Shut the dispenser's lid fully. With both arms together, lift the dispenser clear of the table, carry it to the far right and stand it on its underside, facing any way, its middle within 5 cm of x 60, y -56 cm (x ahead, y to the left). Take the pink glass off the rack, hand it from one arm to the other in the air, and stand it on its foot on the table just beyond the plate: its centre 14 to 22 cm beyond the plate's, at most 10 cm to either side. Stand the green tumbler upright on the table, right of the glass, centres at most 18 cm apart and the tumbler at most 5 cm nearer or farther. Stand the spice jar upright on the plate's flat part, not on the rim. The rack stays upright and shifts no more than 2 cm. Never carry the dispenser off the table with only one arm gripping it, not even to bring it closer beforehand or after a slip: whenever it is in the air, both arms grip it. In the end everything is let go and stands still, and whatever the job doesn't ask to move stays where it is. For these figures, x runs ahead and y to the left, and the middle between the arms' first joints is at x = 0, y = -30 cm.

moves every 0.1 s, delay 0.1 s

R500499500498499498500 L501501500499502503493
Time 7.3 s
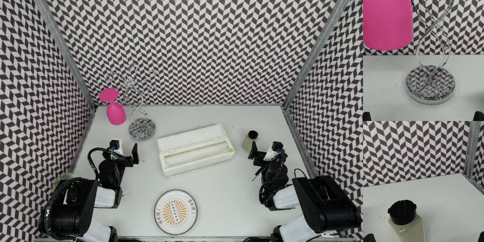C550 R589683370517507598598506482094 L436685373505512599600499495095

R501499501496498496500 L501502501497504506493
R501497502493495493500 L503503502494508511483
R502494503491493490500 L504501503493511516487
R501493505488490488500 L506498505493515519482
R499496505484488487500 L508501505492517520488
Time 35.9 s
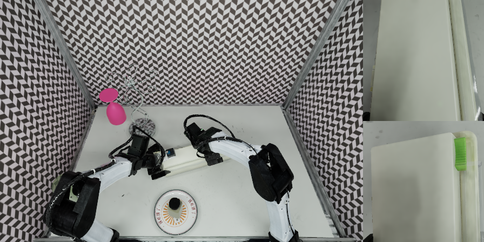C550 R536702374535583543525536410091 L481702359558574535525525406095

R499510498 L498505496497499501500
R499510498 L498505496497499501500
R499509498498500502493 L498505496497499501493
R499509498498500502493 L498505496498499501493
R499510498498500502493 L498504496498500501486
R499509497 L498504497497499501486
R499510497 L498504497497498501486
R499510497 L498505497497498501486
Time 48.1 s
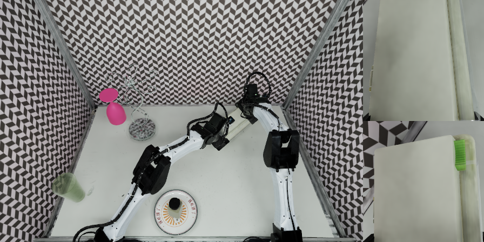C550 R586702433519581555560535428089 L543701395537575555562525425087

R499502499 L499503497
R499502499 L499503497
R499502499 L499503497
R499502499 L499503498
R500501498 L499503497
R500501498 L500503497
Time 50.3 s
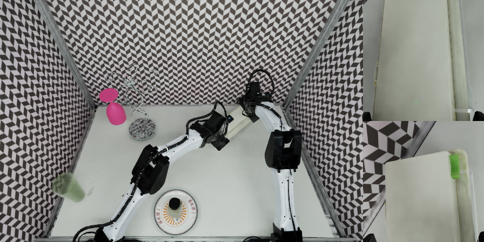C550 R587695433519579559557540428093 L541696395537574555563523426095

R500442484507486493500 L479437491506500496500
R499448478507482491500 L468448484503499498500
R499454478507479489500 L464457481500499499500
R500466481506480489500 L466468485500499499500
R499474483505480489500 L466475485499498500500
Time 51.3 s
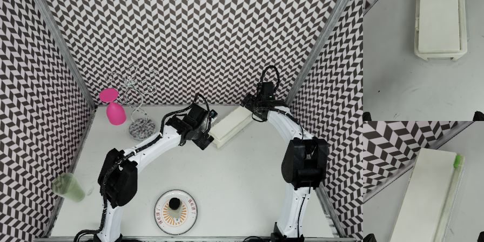C550 R585677418508571570584533457093 L517678381533579551567518428095

R500475480510481488500 L459481481497495499500
R501477481510482488500 L459483481497495499500
R501478481510482487500 L459485480497495499500
R501479487509485490500 L471488486498496499500
R501480487510486489500 L472489485498496499500
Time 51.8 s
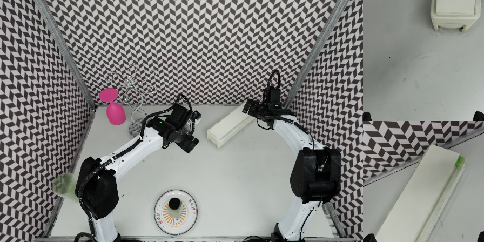C550 R584673410502566575593526475093 L500675373528584547572514432095

R501480486510486489500 L470490483498495499500
R501482481510485488500 L461492478497494500500
R501481486509487490500 L469489484499495499500
R501480486511487489500 L470488484499495498500
R500480485511487488500 L469492482498494499500
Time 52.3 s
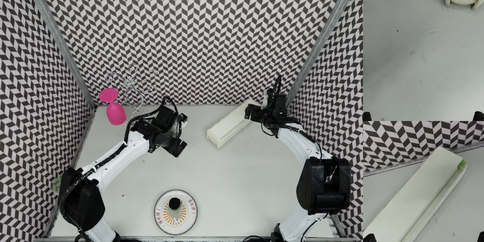C550 R584670405498560580597519488093 L488673367525586545577510437095

R500483481512486487500 L462496477496493499500
R501482486510488489500 L470494482497494499500
R501481487511488489500 L470494482498494499500
R500481486512488488500 L469495481498493499500
R499484481512487487500 L462498477497491499500
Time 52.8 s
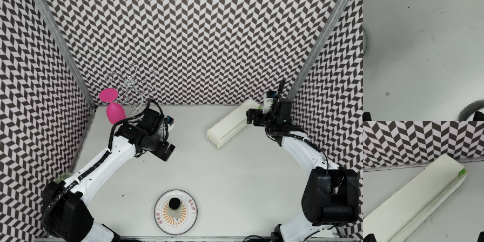C550 R583667399494553584600510501093 L475673360520589541583506445095

R499484485511489489500 L470496482498493499500
R500482486512490488500 L470495483499492499500
R500483485512489487500 L469497482499491499500
R500485481513489486500 L462499479498489499500
R500485485511490488500 L470497483499491499500
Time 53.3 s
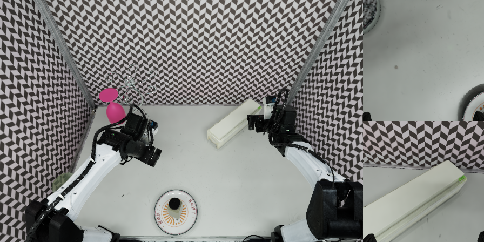C550 R583665393490546588599498512093 L461673353515591539590503457095

R500484485512490488500 L471497483500491499500
R499484485513490487500 L469499482500489498500
R499485481513490485500 L461500479500486499500
R499486485511491487500 L472498484501490499500
R499484485513491486500 L473497485501489499500
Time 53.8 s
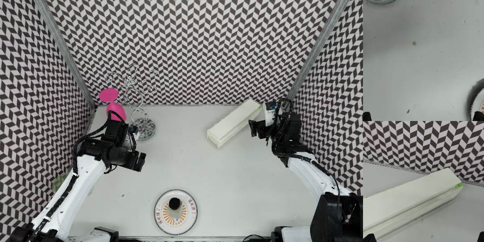C550 R582662388487538592597486520093 L447672346510591540596501473095

R499485483514491485500 L470499484501487499500
R499488480513491485500 L466500483501486499500
R499488486511493488500 L465498480502484499500
R500488492509495491500 L465498479503483499500
R500491496506496494500 L471499482502486500500
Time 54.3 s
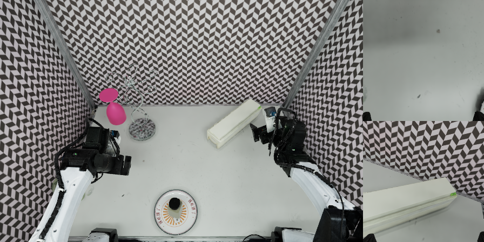C550 R582659384485530594593473524093 L434672339503591542600499494095

R500495496504497495500 L470500481503484500500
R501496495503497496500 L469501480503483500500
R501496495503498496500 L474502483503486501500
R501497496503498497500 L474502482504485501500
R500498497502499498500 L471503481505483502500
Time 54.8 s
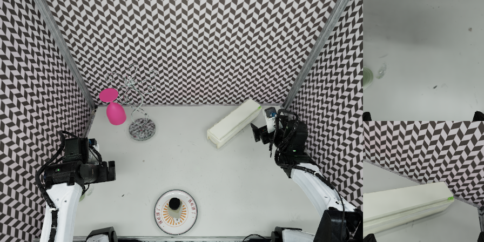C550 R582658383484528595592469525093 L422672332494590543599499517095

L476503485504486502500
L475503485505485503500
L473504485506483503500
L465507481507478505500
L462506483509478507500
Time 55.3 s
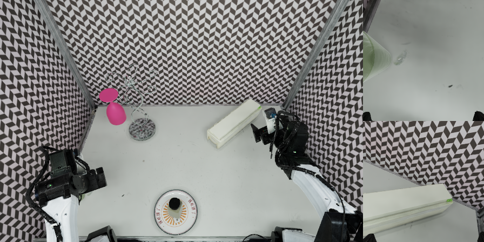C550 R582658383483527595591468525093 L411675322482589542590498543095

L462507487511479509500
L463509490511481510500
L470506495509486510500
L476506501508491510500
L480507504508494510500
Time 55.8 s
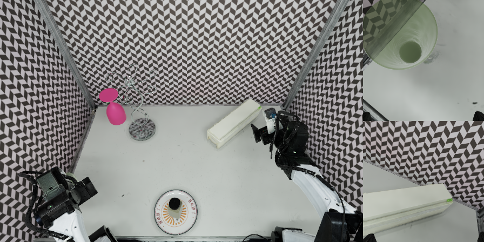C550 R582658383483527595591468525093 L402680315467584543577498563095

L482508504507495510500
L483506504507496509500
L483501505507497509500
L484500505506497509500
L486499505506498509500
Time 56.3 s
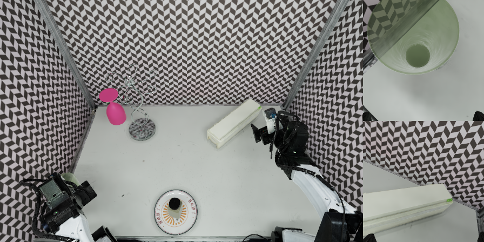C550 R582658383483527595591468525093 L399686315462581544574498568095

L487500505505498508500
L487500504505498508500
L487498504505498508500
L488496504504498507500
L490493504504499507500
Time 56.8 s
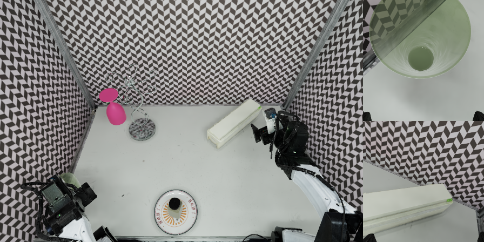C550 R582658383483527595591468525093 L397689315460580545572498569095

L491493505504500507500
L491494504503500506500
L491494504503500506500
L492495503502500505500
L495496502501500504500
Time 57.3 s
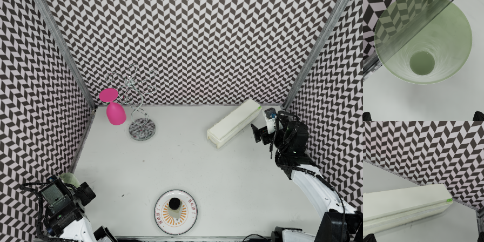C550 R582658383483527595591468525093 L396688315457577547572498570095

L497497501501500503500
hold
hold
hold
hold
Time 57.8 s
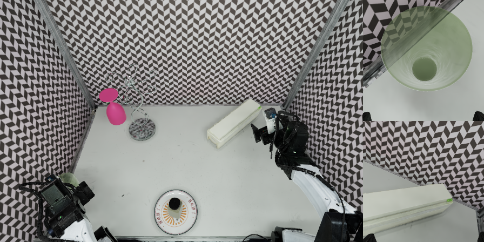C550 R582658383483527595591468525093 L395687316454575547572499570095

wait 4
L499505503501501501500
L497509505503501503500
L493513509506501506500
L490511513508501508500
L487508516510501510500
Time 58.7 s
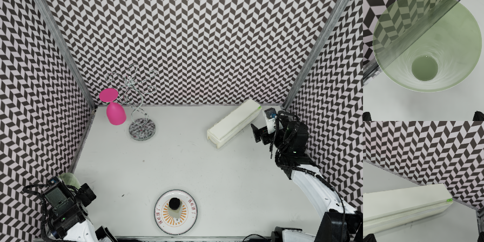C550 R582658383483527595591468525093 L394693316453574549572500570095

L485504518511501511500
L485499518511500511500
L485496518511500510500
L485493517510500509500
L485494515509500507500
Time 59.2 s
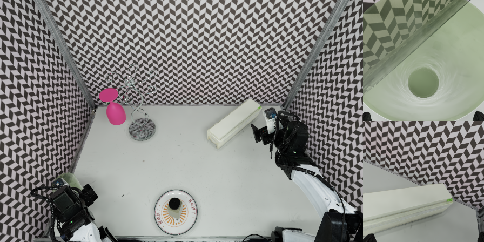C550 R582658383483527595591468525093 L391698321448565555573500569095

L487495514508500506500
L488494514507500506500
L488494513507500506500
L488494513507500506500
L489494513507500506500
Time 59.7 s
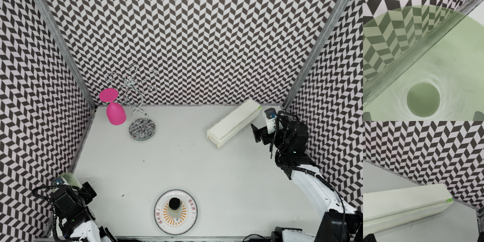C550 R582658383483527595591468525093 L387699324445560558573500569095

L489494513507500506500
L491492510506500505500
L491492510506500505500
L491492510506500505500
L493494508505500504500
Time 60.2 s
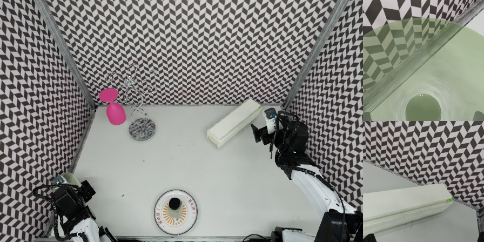C550 R582658383483527595591468525093 L385700327443555561573500569095

L494495507504500503500
L494493507504500503500
L495493506504500503500
L496494505504500502500
L497495504503500502500
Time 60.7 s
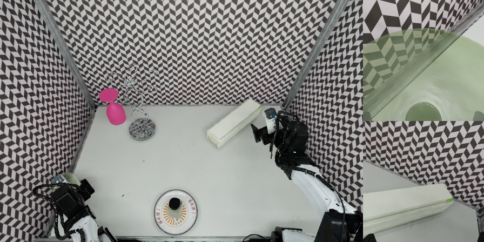C550 R582658383483527595591468525093 L383700329441552562573500569095

L498496503
L499496503
L499497502
L499498501
hold
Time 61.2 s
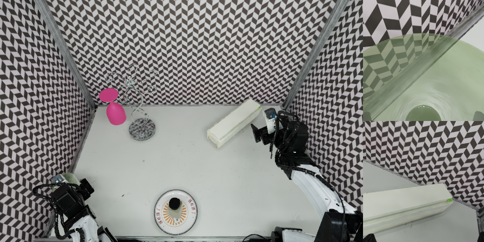C550 R582658383483527595591468525093 L383699329441552562573500569095

hold
hold
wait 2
L500501500500500500495
L500500500500500500495
L500500500500500500492
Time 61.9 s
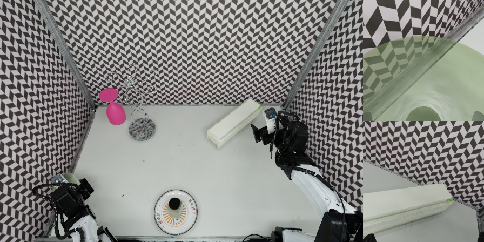C550 R582658383483527595591468525093 L383699329441551562573500569090

L500500500500500500492
L500500500500500500492
L500500500500500500492
L500500500500500500492
L500500500500500500492
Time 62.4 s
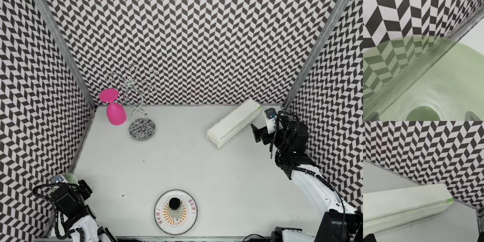C550 R582658383483527595591468525093 L383699329441551562573500569079

L500500500500500500495
L500500500500500500495
L500496500500500500506
L500492500
L500484500
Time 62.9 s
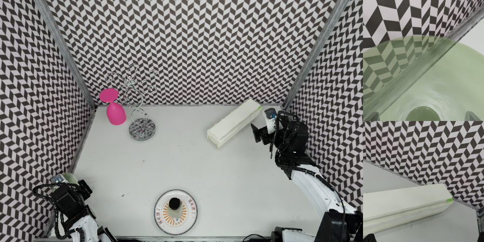C550 R582658383483527595591468525093 L383699329441551562573500569079

L500476501
L498466502
L498461502
L499473501
L501486500
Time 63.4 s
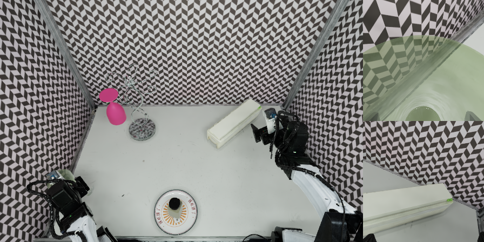C550 R582658383483527595591468525093 L382689330440549563573500569079

L501496499
L500496499
L499492501
L499491502
L498491502
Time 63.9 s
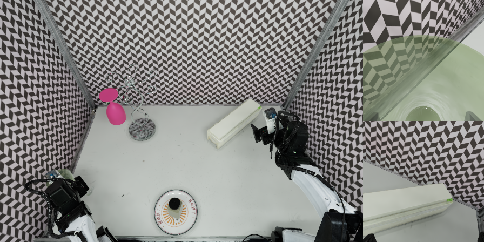C550 R582658383483527595591468525093 L383690329441553562573500569079

L498494501
L499497500
hold
hold
hold
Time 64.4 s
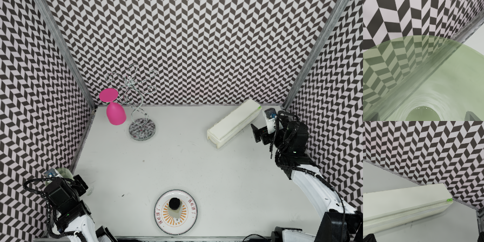C550 R582658383483527595591468525093 L383688329441551562573500569079

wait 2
L505500506500504500500
L511500512500507499500
L521500522499514499500
L530500530499519499500
L525500525499517499500
L528502524499517500500
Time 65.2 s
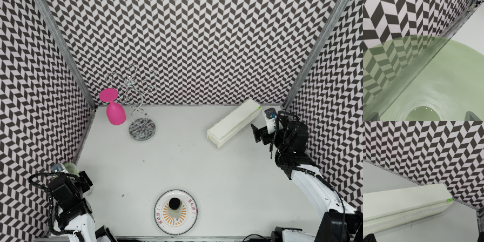C550 R582658383483527595591468525093 L390687337452551571582499557079

L531501524500518500500
L530500523500518501500
L532497524501519502500
L534495524501519502500
L532494523502518502500
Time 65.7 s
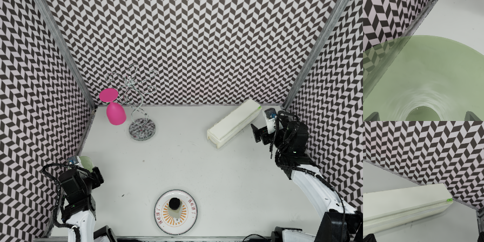C550 R582658383483527595591468525093 L402689344469555578592498538079

L536493522502519502500
L537494520503519502500
L536494518503518502500
L539494517503518502500
L541493516503518502500
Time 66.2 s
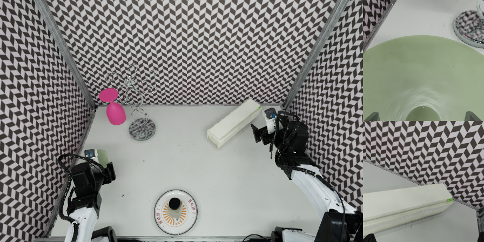C550 R582658383483527595591468525093 L417689350488555583599498516079

L540493515503518502500
L540492513503518502500
L541492512503518501500
L543492511504518501500
L545492510504518501500
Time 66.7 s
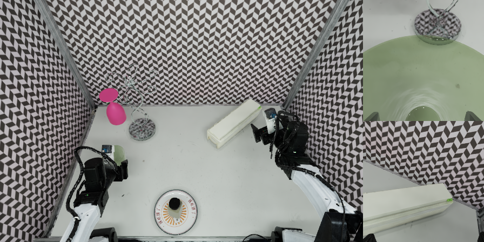C550 R582658383483527595591468525093 L434688354508554584600498492079

L545492510504518501500
L545490510503518501500
L546489510504518501500
L547489509504518501500
L548490508503518500500
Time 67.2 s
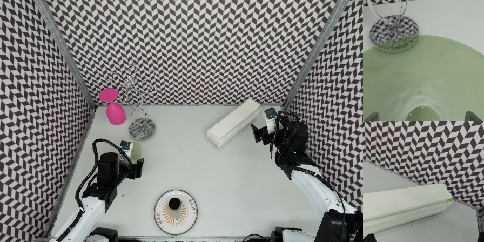C550 R582658383483527595591468525093 L452686357527554580595498469079

L534492506503513500500
L534492506503512500500
L538493506503513500500
L546493507503515500500
L536493506503512500500
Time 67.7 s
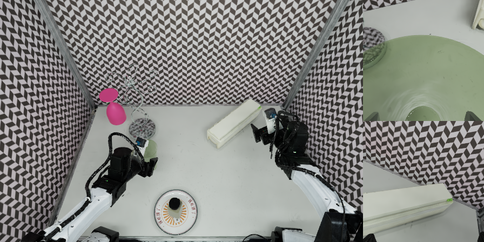C550 R582658383483527595591468525093 L467684358541554574588498453079

L536493505503511500500
L539493504503512500500
L546494505503513500500
L536496504503511500500
L535496504503510500500
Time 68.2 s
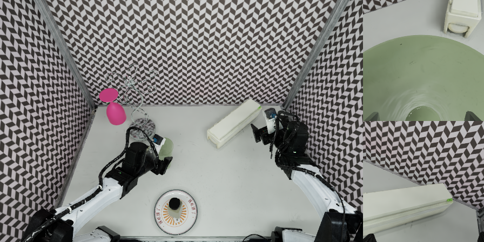C550 R582658383483527595591468525093 L483683359551554567580498440079

L538497504503511500500
L546497504503512500500
L538497502503510499500
L536498502503509499500
L538499503503509499500
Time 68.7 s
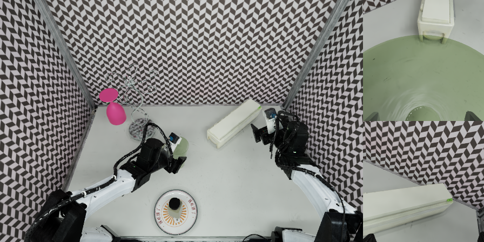C550 R582658383483527595591468525093 L497682360559554560572498431079

L546500505502511499500
L538500503502509499500
L537502503503508499500
L539504503503508499500
L547507504503509499500
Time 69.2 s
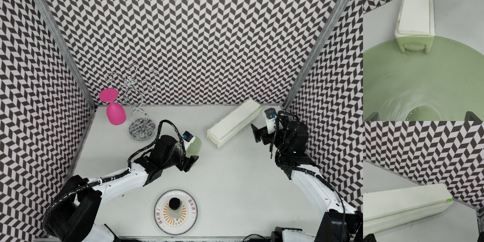C550 R582658383483527595591468525093 L511683361565553554565498424079

L536506503502508500500
L531514502502506499500
L527519501503506499500
L528525501502506499500
L525524499502506500500
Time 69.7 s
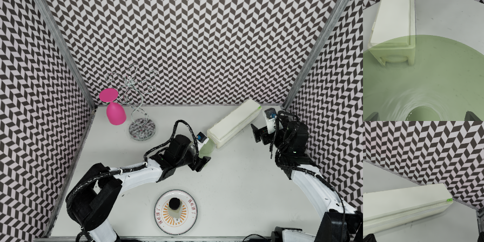C550 R582658383483527595591468525093 L523690362568554549560498420079

L517517500503504499500
L511512501504503498500
L508511501504502498500
L505514499503502499500
L503518497
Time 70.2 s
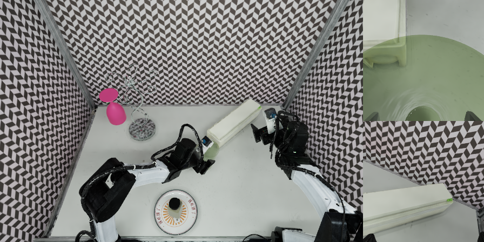C550 R582658383483527595591468525093 L527694363570552549558498419079

L501520496
L500522495
L500523494
L500522494
L500519494
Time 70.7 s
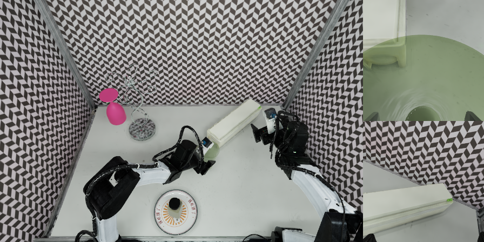C550 R582658383483527595591468525093 L528696363570551549558499419079

L499516494
L499514494
L499514493
L499514493
L499515493
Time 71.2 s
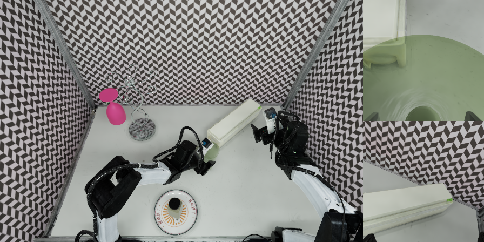C550 R582658383483527595591468525093 L528697363571551550558499419079

L499513494
L500508497
L500504498
L499504499
L499504498
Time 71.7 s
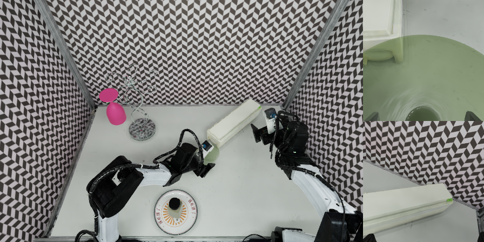C550 R582658383483527595591468525093 L528699362571551549557500418079

L499504499
L499504499
L499504499
L499503499
L499503499
L499503499
L499503499
L499502499
L500500500500500500500
L500500500500500500516
L500500500500500500516
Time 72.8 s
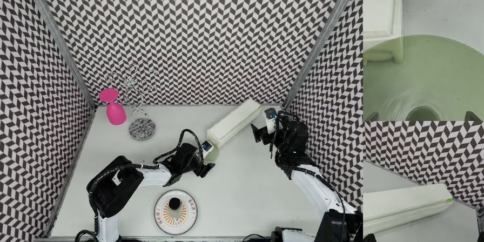C550 R582658383483527595591468525093 L528700362571551549557500418084

L500499500500500500511
L500497501
L500497501
L500497501
L493492497
L487486492502499499500
L481479488503499498500
L479468487505498496500
